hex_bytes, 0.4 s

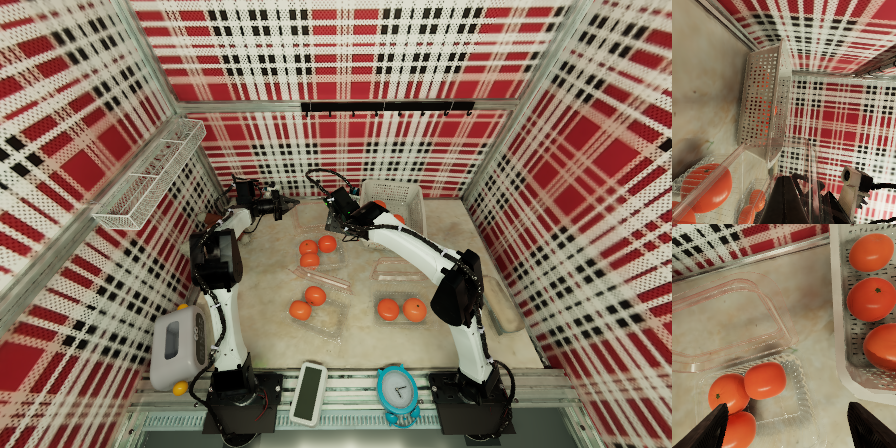R 28 606 498, -8 77 63, 97 19 -12, 85. L -153 620 614, 92 19 35, 16 -98 9, 0. Camera 796, 0 77 64, 100 0 0

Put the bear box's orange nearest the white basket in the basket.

71476B8FC811817911195800800800800800800FFF
